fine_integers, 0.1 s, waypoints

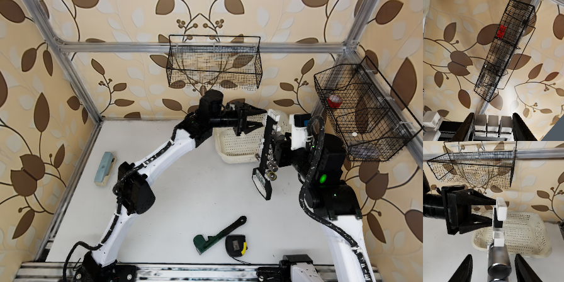R 310 -250 375, 91 29 -28, 27 -96 -9, 47. L 416 -214 348, 11 -99 -8, 38 -4 92, 40. Camera -116 -59 889, 63 1 -78, 1 -100 -1
31040,-25050,37527,-23271,-2446,-17153,4683,41628,-21435,34771,16088,4057,-2112,4012

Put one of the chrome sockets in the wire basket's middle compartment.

31405,-25166,37709,-23117,-2304,-17395,4568,41517,-21331,35272,15998,3959,-2041,0
